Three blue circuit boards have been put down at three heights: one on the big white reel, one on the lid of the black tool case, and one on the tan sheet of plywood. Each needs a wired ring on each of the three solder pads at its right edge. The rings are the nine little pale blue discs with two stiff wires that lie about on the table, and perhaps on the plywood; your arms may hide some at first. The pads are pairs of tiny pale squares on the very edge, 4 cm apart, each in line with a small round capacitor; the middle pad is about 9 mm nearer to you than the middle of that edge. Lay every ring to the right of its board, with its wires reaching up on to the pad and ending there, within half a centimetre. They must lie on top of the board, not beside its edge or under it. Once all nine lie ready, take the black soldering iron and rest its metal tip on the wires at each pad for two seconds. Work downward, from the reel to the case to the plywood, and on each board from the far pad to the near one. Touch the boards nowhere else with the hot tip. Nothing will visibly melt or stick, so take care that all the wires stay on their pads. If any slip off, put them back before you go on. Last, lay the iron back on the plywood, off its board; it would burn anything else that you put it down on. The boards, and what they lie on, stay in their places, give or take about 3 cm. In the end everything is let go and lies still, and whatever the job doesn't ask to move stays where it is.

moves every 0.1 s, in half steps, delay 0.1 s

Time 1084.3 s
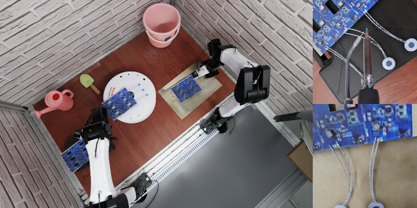C577 R573717345495600498456499590035 L431693249467594488505514599028

L501490514
L501490514
L503492508
L504494502
L506494500
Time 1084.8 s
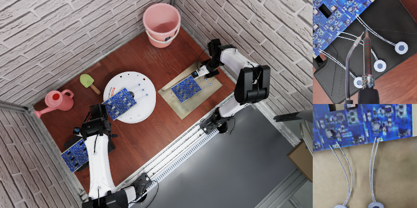C577 R573717345495600498456499590035 L430692252467594488505515599028

L504494500
L504494500
L504494500
L504496500
hold
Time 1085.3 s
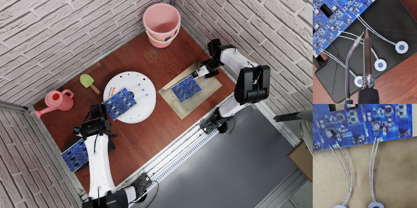C577 R573717345495600498456499590035 L430692252468594487505515599028

hold
hold
hold
hold
L525494516506508500490
L548488531510514497490
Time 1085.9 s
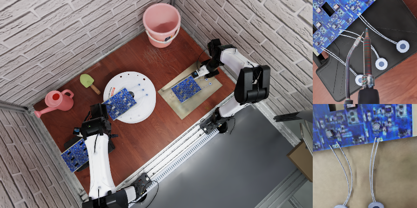C577 R573717345495600498456499590035 L430691252468594487504515599028

L569482543514520497490
L574478547518522497490
L573476545520520497490
L573474545522520496490
L572472549524520496490
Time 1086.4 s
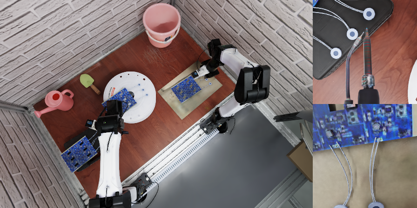C577 R573717345495600498456499590035 L444690259467594496519511598028

L572470553526520496490
L572476553528520496490
L574484555528520498490
L574490557528520498490
L574492559528520500490
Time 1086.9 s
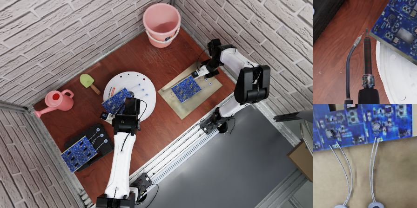C577 R573717345495600498456499590035 L458687267467594509533503594028

L572496559528520500490
L571498561526520502490
L569502563526520504490
L567506565525520506490
L567506567527520508490
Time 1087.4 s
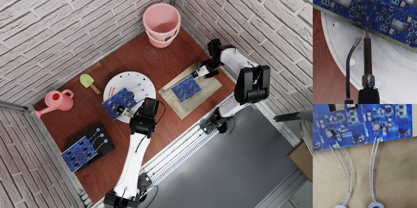C577 R573717345495600498456499590035 L476688276471592526549491587028

L569502569527520508490
L569500571529520508490
L571498573529520508490
L569498571529522510490
L571498571529522510490
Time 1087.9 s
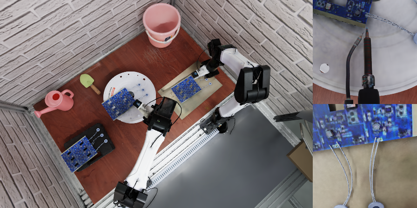C577 R573717345495600498456499590035 L490691284471588538561486578028

L571498571529522510490
L573498573529522512490
L573496573529522512490
L573496573529522512490
L561504566527518510490
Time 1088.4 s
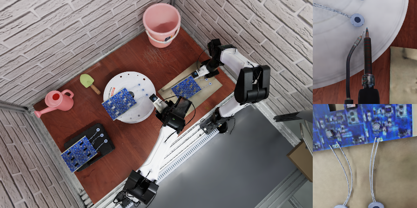C577 R573717345495600498456499590035 L505695293472581551573483567028

L550514558525514510490
L540532551523512508490
L538546547523510508490
L537560543523510506490
L537572539519510509490
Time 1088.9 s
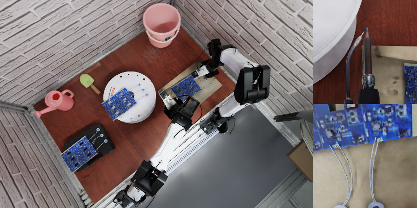C577 R573717345495600498456499590035 L514701300473575560579482559028

L526548532516508505490
L524538532516508505490
L522528530518506503490
L522532530518506505490
L518530523512506505490
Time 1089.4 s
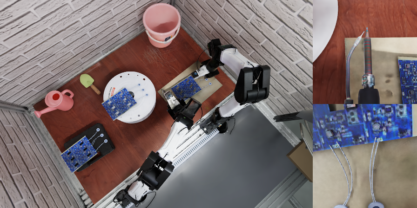C577 R573717345495600498456499590035 L520713304473571565582481554028

L509530515510504503490
L505522516510504503490
L503520514510502501490
L503524512508502503490
L501524510506502504490
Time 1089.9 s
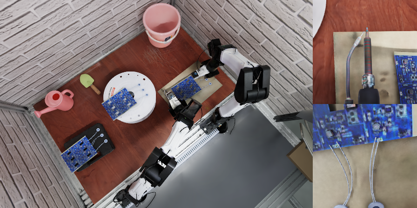C577 R573717345495600498456499590035 L522718306474569568583481552028

L501524508506502504490
L501522508508502503490
L501522508508502501490
L501516508506502502490
L501508508506502502490
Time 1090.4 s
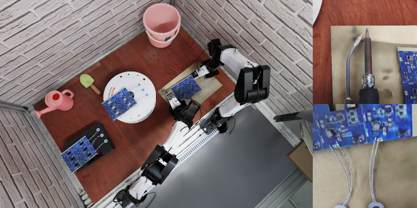C577 R573717345495600498456499590035 L523722306473569568584481552028

L501504508506502502490
L501502508506502502490
L501502508506502502490
L500502506506502502490
L498502504506502502490
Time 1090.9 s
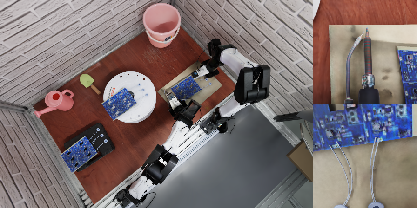C577 R573717345495600498456499590035 L523723307474568568584481551028

L498504502
hold
L502496504
hold
hold
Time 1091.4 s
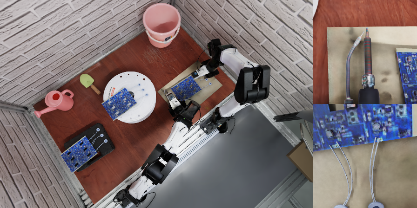C577 R573717345495600498456499590035 L523723307474566570584480550028

hold
L500504498
L500510498
L500514498
L500516498
L500514498498500500514
L500508498498500500512
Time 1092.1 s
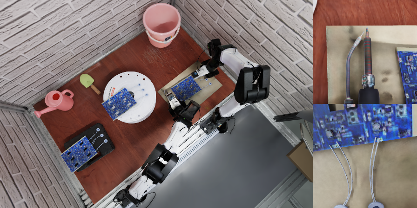C577 R573717345495600498456499590035 L523724307474566570584480550028

L500504500500500500511
L500504498
L500506498
L500508496
L500492496
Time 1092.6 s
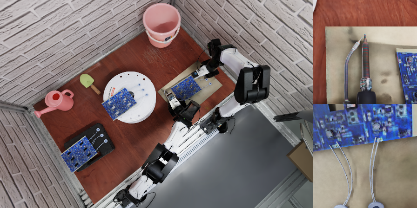C577 R573717345495600498456499590035 L523724308474565571584479550040

L500474496
L500450496
L500422498
L504420504
L507420508506500496500
L507434508506500494500
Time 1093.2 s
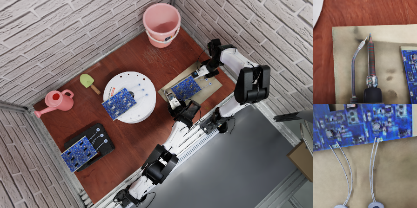C577 R573717345495600498456499590035 L522722306472567569585484551040

L504448506504500496500
L504452506506500496500
L507450508506500494500
L507454508508500493500
L505464508506500494500
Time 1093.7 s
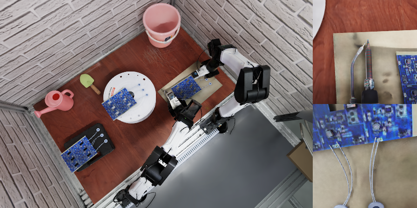C577 R573717345495600498456499590035 L522720306472567568585484551040

L502484504
hold
L500512498
L500512498
L500512498
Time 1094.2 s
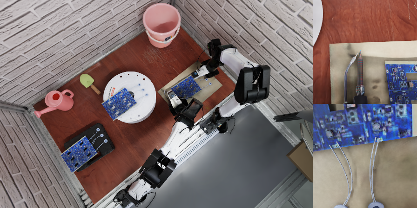C577 R573717345495600498456499590035 L523713307474566571584480550040

L500510500
L500510500
L500510500
L500508500
L498508500
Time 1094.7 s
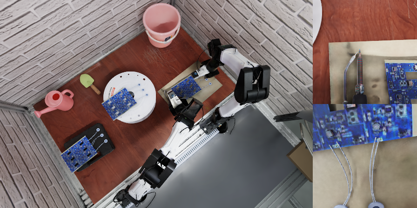C577 R573717345495600498456499590035 L523714307474566570584480550040

L498508500
R481496485504516502513 L483490493494502502500
R464494471510530505513 L467472484490506503500
R447492458517542507507 L454454471484512503500
R441486462521550511500 L439434462482516505500
R440486470521556513500 L433420461482518505500
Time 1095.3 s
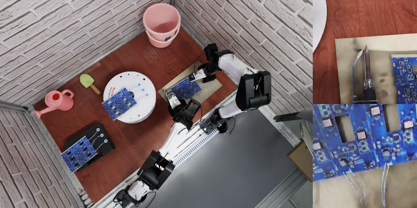C577 R568717339494600502465496594048 L520712304476570567586483548040

R442488474521560513500 L437426456480520505500
R442490474521560515500 L438440452476524506500
R444490474523562514500 L438452446473524508500
R444488476523562516500 L434466443471528508500
R444488478523564518500 L431472439470530506500
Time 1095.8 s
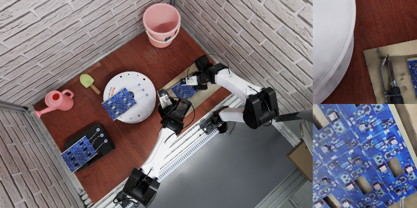C577 R556715328490598514493485599048 L508698299482576562591488541040

R442486480524564520500 L429480433468532506500
R445486482526564520500 L429482435470532504500
R445486482526564524500 L431484435472534502500
R445484484528566526500 L433486433472536502500
R445482486528566530500 L435486433472538502500
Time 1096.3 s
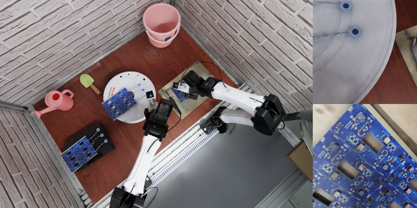C577 R545715319488596526519476595048 L495693290488584552595495530040

R443480488531564534500 L437484434474538500500
R447480492533560540500 L439484432474540500500
R449480494533558544500 L439486430474540498500
R450480496534554548500 L441486430474540496500
R450478500532550550500 L447488434476540496500
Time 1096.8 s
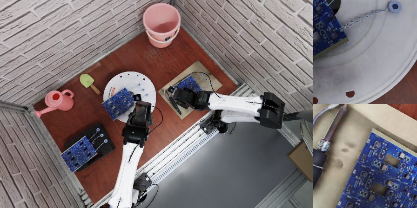C577 R534714310484588545549468581048 L478689280497592539599498512040

R460480507525542542500 L466488448484534495500
R460478507525540544500 L490486467492526497500
R460478503523536544500 L507484481500518496500
R462480501523530540500 L509484489502512498500
R466482502521528539500 L506482494504508498500
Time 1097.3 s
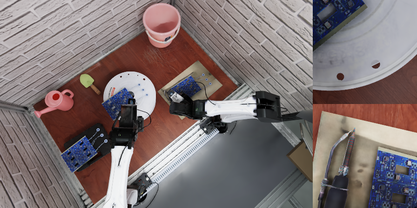C577 R527713306477578558568470567048 L472689273502596529600498499040

R470482504519526537500 L504482496504506498500
R474484506516522533500 L504482498506504498500
R481490509514518527500 L502484500506502500500
R485496511512516523500 L500488500
R487502511509512519500 L500496502
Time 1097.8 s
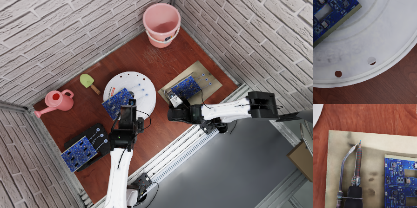C577 R524713304473572565578476558048 L472687272504595530600497497040

R487504509509510515500
R487500509509508515500
R487494509509506513500
R489490509509506513500
R491488509509506511500
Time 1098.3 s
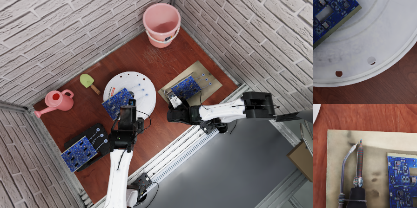C577 R523715304473570566580478556048 L472687272504595531600497496040

R493488509509506511500
R493490509509504509500
R495492508507504508500
R494494506504502506500
R496496502
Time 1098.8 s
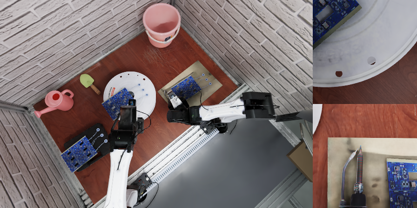C577 R522714305471567568581480554048 L472687272504595531600497496040

hold
hold
hold
hold
R500508498500502498500
R496514496
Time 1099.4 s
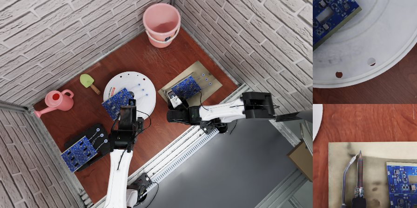C577 R522714306471566569582480554048 L472687272504595531600497496040

R496526496
R494528498
R496526500
R496518500
R492512501500502506500
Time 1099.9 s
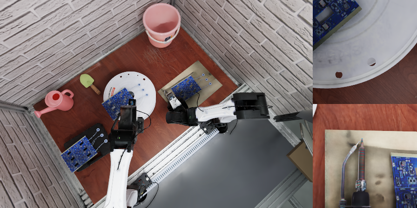C577 R522720305473567569582478553048 L472687272504595531600497496040

R492512501
R494514502
R496516502
R496514502
R496510502
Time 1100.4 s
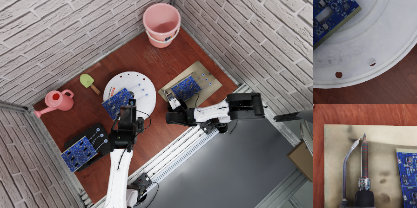C577 R522723305473566570582479553048 L472687272504595531600497496040

R496504502
R496500502
hold
hold
hold
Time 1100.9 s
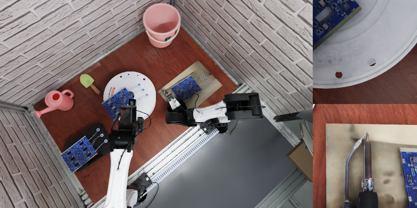C577 R521724305472566570583480553048 L472687272504595531600497496040

hold
R500500502500500498481
R500500500500500500481
R500498500500500500461
R500500500498500500470
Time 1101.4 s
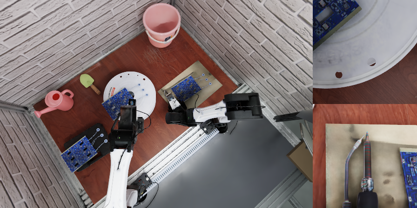C577 R521724305472566570583480553030 L472687272504595531600497496040

R500500500498500500471
R500498500500500500471
hold
R500472498
R498444498
R496444498
R490456497
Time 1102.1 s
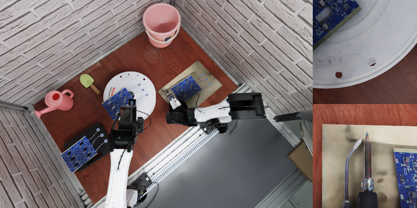C577 R522721305472566570582479553030 L472687272504595531600497496040

R498484498
R502494498
R496492498
R494490498
R492490499
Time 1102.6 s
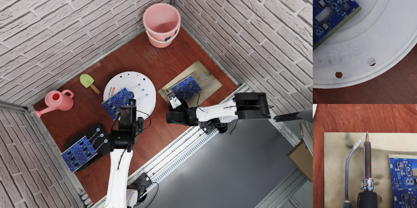C577 R522718305473567570582478552030 L472687272504595531600497496040

R490490499
R492490499
R496492500
R498496500
hold
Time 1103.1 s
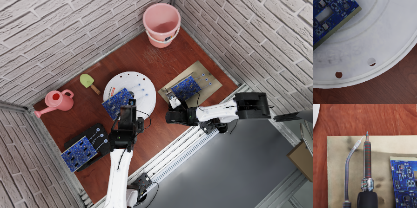C577 R521717305472566570583480552030 L472687272504595531600497496040

hold
hold
R519488511489496489490
R540476523476494478490
R554470528466490470490
R560476524457486463490
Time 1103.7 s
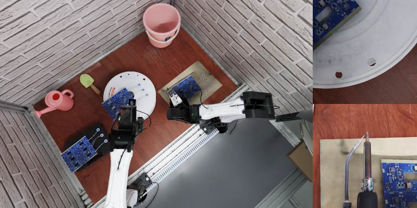C577 R524713308474570567583481552030 L472687272504595531600497496040

R565496509451480457490
R568506503447476456490
R572506499443476464490
R572502499440476472490
R572500499443474486490
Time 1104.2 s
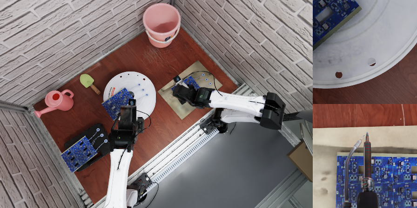C577 R536707317488588547580481557030 L472687272504595531600497496040

R568498499444472498490
R566502497451470512490
R558502500457468521490
R550506502466466531490
R542506505475462536490
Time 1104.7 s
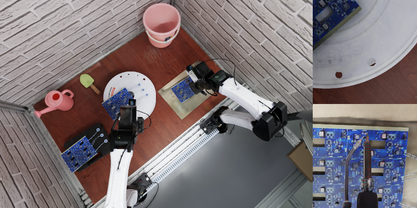C577 R554706325487597522580497560030 L472687272504595531600497496040

R539506509481460539490
R535508511485460539490
R533508514489460539490
R525500518497460538490
R509494511500464534490
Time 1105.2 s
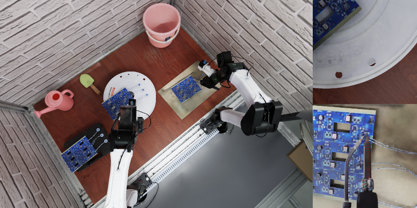C577 R570708331472595510574515566030 L472687272504595531600497496040

R503492508502468530490
R500492504500474528490
R502494506498478526490
R500496504498482524490
R494496498498484522490
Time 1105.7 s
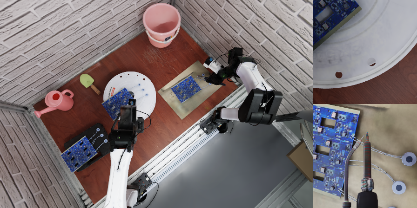C577 R576708336464593508564519575030 L472687272504595531600497496040

R490494495498488522490
R483500491493490521490
R479506487489494521490
R477506486489496521490
R477506486489498521490
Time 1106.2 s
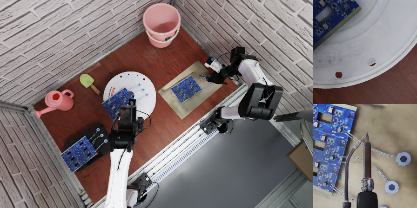C577 R578709337462592505560520577030 L472687272504595531600497496040

R477504486489498521490
R477504486489498521490
R479502487491498521490
R479498487493498521490
R479496487493498519490
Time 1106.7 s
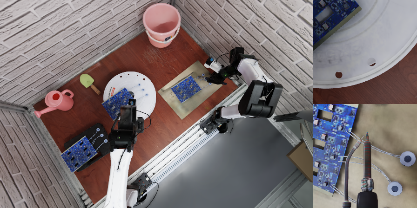C577 R578710336461592503559523577030 L472687272504595531600497496040

R477496488493498519490
R477496488493500519490
R479496489493500519490
R483494493495500514490
R488496495497500510490
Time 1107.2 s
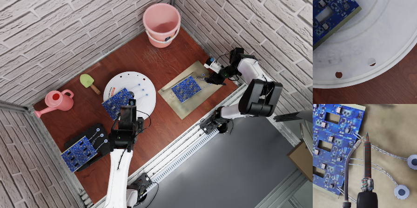C577 R577710335456590501558527577030 L472687272504595531600497496040

R492496499
R496498500
hold
hold
hold
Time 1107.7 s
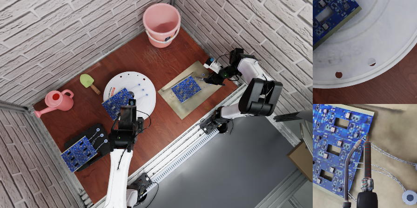C577 R575710335453588500557531577030 L472687272504595531600497496040

R500504498498500498490
R498508496496498500490
R498512496494498500490
R498514496494498500490
R498508496
R498504498
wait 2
